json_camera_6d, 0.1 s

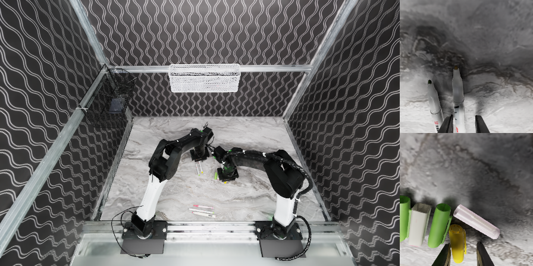R 145 261 923, 1 64 77, 99 -11 8, 26. L 0 167 999, 2 63 77, 97 -19 14, 24. Camera 899, -1 -63 -77
{"right": {"position": [0.145, 0.261, 0.923], "rotation": [-0.137, -0.758, 0.637, 0.990, -0.113, 0.079], "gripper": 0.026}, "left": {"position": [0.000, 0.167, 0.999], "rotation": [-0.236, -0.750, 0.618, 0.972, -0.193, 0.137], "gripper": 0.024}}

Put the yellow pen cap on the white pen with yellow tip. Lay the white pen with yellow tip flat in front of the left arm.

{"right": {"position": [0.144, 0.262, 0.926], "rotation": [-0.155, -0.758, 0.634, 0.988, -0.121, 0.097], "gripper": 0.025}, "left": {"position": [0.000, 0.171, 1.001], "rotation": [-0.242, -0.748, 0.618, 0.970, -0.198, 0.141], "gripper": 0.023}}
